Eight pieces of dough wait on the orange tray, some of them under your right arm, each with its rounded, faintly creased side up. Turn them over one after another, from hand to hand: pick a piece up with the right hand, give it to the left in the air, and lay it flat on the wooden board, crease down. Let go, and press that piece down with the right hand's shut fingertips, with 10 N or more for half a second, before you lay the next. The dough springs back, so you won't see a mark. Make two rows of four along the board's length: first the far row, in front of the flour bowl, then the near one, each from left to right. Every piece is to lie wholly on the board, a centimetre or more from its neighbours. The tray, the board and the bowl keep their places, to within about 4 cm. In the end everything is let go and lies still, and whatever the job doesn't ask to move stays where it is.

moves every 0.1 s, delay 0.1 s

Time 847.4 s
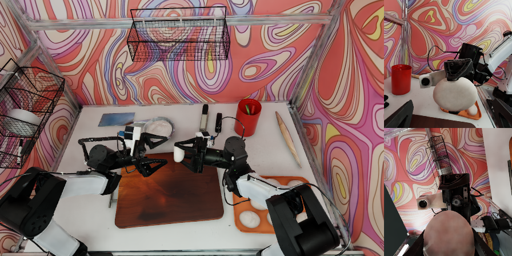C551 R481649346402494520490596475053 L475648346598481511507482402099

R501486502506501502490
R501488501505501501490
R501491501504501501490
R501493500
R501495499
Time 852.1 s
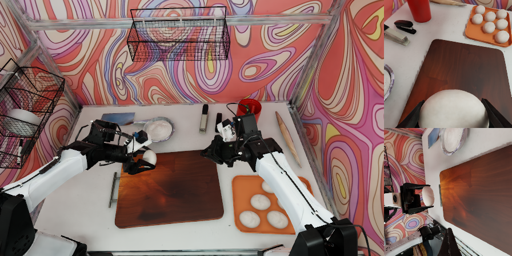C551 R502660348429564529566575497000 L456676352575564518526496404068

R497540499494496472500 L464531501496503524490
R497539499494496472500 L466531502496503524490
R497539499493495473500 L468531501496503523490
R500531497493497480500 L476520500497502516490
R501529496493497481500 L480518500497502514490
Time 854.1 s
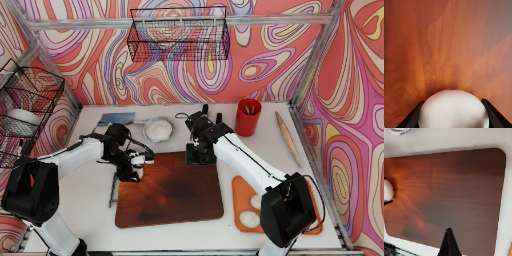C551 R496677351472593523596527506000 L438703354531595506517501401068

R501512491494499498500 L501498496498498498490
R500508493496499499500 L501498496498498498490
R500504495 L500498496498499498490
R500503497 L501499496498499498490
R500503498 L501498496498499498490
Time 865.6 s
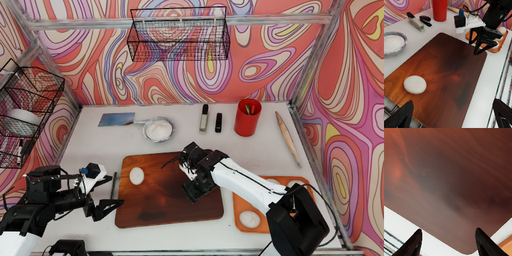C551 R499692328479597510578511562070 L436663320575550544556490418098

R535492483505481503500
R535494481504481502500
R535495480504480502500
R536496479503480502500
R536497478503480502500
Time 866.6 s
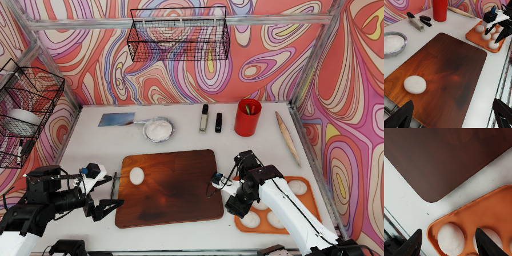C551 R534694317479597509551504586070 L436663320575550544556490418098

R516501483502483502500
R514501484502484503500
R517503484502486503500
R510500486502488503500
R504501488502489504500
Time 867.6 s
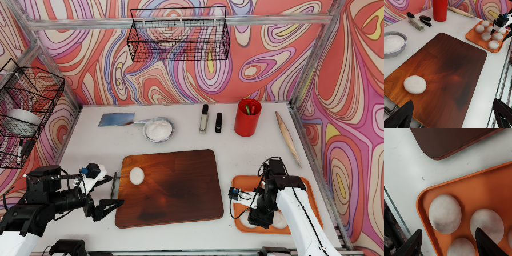C551 R547698311479598506534502594070 L436663320575550544556490418098

R500502493502495504500
R499501495503495504500
R497499496503496504500
R496498498503497504500
R495497499503498504500
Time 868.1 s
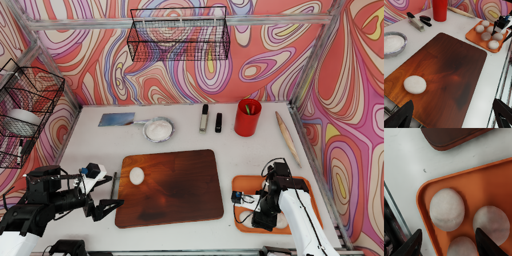C551 R549700310479598504530502595070 L436663320575550544556490418098

R495497499503499504500
R494497499503499504500
R494497499503499505500
R495497499502500504500
R497498499501500503500
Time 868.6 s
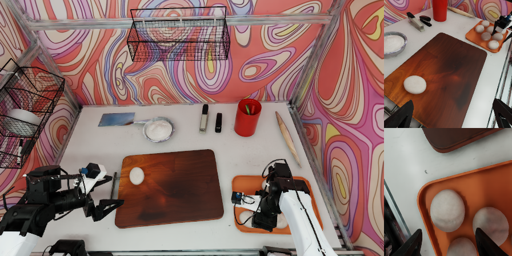C551 R548699310477597506529501596070 L436663320575550544556490418098

R497499499
R499500498
hold
hold
hold
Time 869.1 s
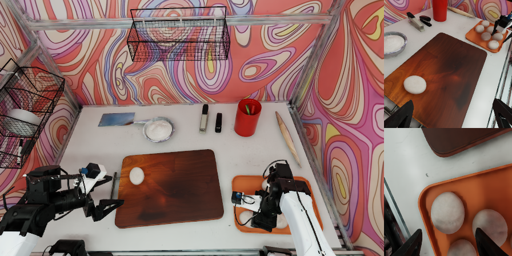C551 R548699310475597507529501596070 L436663320575550544556490418098

hold
R497513500499502500495
R495525502500503500495
R493533505500504499500
R493532511502505499500
R495524514503505499500
R497518509502504499500
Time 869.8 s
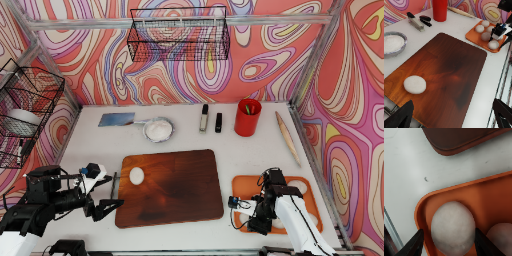C551 R545708309475597505531503595066 L436663320575550544556490418098

R499509508502503499500
R500505506
R501503505
R501503504
R500503504
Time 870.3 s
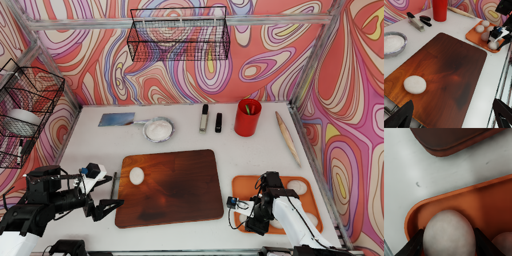C551 R545711310475597507533501594065 L436663320575550544556490418098

R500503504
R501503503500501499460
R501503502500501499460
R500493500498502500460
R500484500498502501460
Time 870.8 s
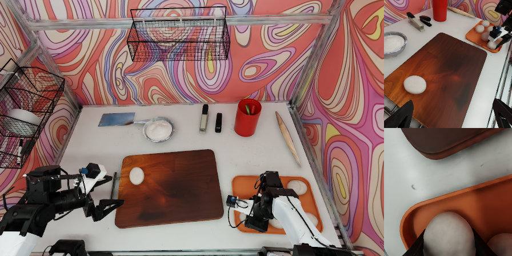C551 R545711311475596509534500594053 L436663320575550544556490418098

R494472504495507506460
R489461509494511510490
R482456515492515515490
R475456515490517519490
R471459513488518522490 L506498503501501497500
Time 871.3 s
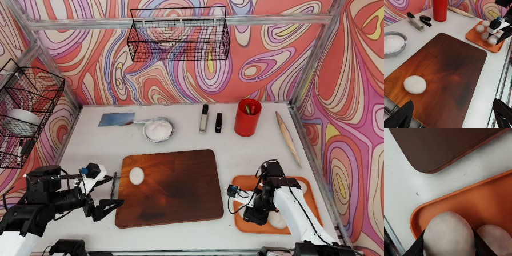C551 R541701315467594505545511589053 L436663320575550544556490418098

R468460514488518523490 L511496506501503495500
R466461514488517524490 L519492511503505491500
R465461516488517524490 L525488516504507488500
R465461517488516525490 L529485519505508485500
R465460518488516525490 L530482520506508484500
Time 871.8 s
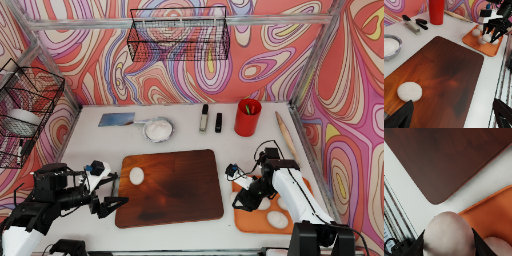C551 R531691322447585500557536574053 L441664323580544540551484415098

R465460518489516526490 L531479520508508483500
R465460518489515526490 L531477519509509482500
R465460519489515527490 L531475519510509482500
R465459522489514527490 L531474519510509482500
R465458524490514527490 L531473518511509482500
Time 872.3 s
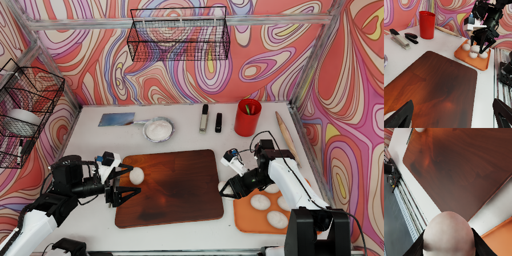C551 R521683326429570499558559556053 L451664330589530534541478412098

R465457526491513527490 L531472517511509481500
R466456527491513527490 L530470516512509481500
R466455528491512527490 L530468515512509481500
R467455528491511527490 L529467514512509481500
R467455527490511528490 L528466512512509481500
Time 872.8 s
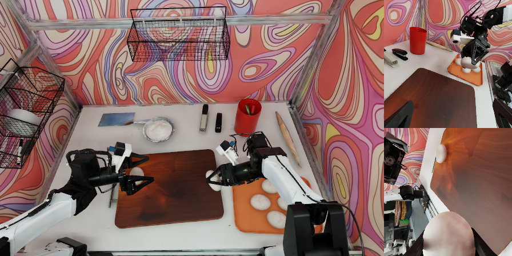C551 R509674332414550502548581534053 L462662338596513526528473408098

R468456525489510528490 L527463512513509480500
R469455522489509528490 L527458512514509480500
R469448523492509527490 L524454510514508481500
R469442523494508527490 L521454507514507482500
R470438522495508527490 L515459503512506485500
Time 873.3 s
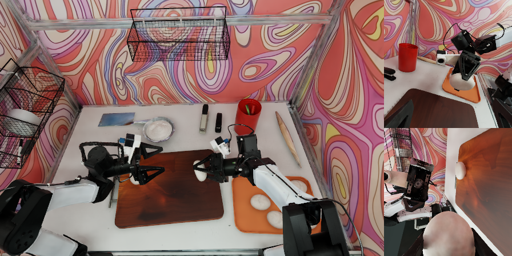C551 R497669339404528508528596504053 L472657344598495517515474405098

R473438520497507525490 L511467501509505489500
R479446517499506520490 L507475499507503492500
R484453516500506517490 L505481498506502494500
R488458513500507515490 L505487498504502496500
R489463511501506514490 L505490500503501497500
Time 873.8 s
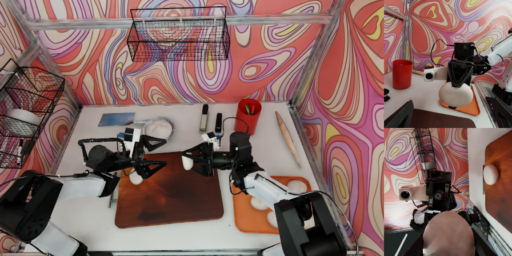C551 R487656344401507513505599486053 L474650345598484512509479403098

R491466509502506512490 L505491500503501497500
R493469509503506511490 L505492500503501498500
R495470508504506510490 L503494500503500498500
R496471507504506509490 L501495501
R496473506504506509490 L500498501
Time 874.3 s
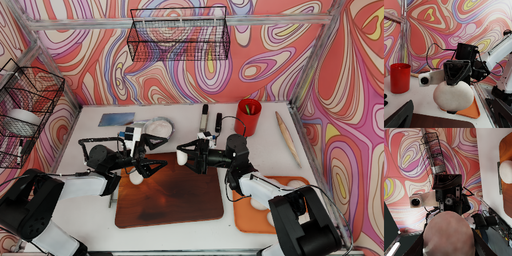C551 R483652345401500516496597478053 L476648345598482510507481402098

R496473506504505509490
R498476505505505508490
R500478505507504506490
R501479504509504505490
R501479504510503504490
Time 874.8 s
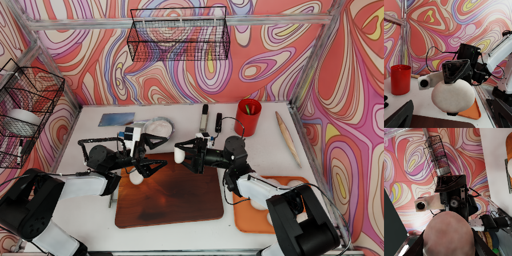C551 R481650346402496519491596472053 L476648345598481510507482402098

R501480504510503504490
R501481503510503504490
R501482503509503503490
R501485502507502502490
R501489501505501501490
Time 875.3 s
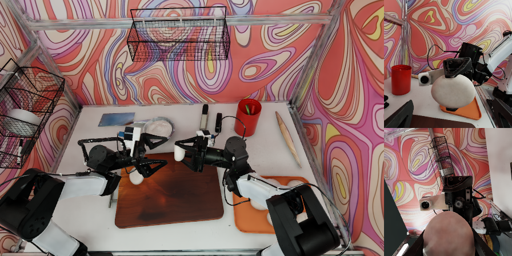C551 R482648346402493521488596476053 L476647345598481511507482402098

R500490500504500501490
R500491500504500501490
R500492500503500501490
R500494500
R500497500
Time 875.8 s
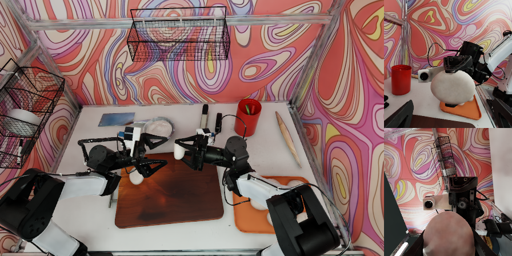C551 R482646347403491521487597479053 L476647345598481511507482402098

hold
hold
hold
L510499500
L520497500
L529495502
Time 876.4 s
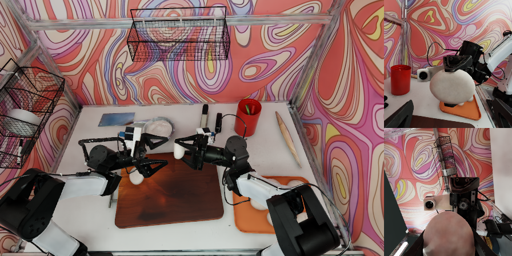C551 R482646347403491521487597480053 L477647345598481510507482402098

L532495505
L525498507
L517501507499497501500
L508502507500497501500
L503502506
